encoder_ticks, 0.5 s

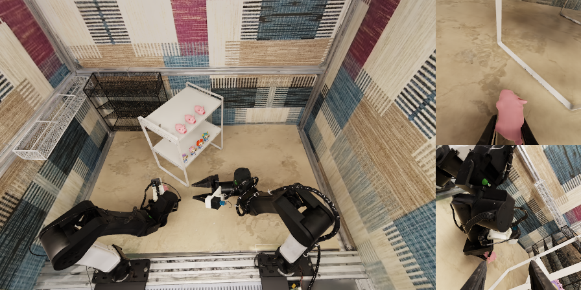R joints 35 94 32 61 -57 -53, 225 22 200, -4 100 -1, 62 3 78, 47. L joints -44 86 21 21 -43 -40, 294 181 51, 83 13 -54, 21 -97 9, 21. Camera -117 -60 898, 63 -1 -78, -3 -100 -1
2449,3114,2409,2746,1397,1444,47,1546,3030,2283,2285,1560,1594,21

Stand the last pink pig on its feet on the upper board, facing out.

2489,3156,2375,2786,1372,1348,47,1547,2764,2249,2112,1820,1725,14
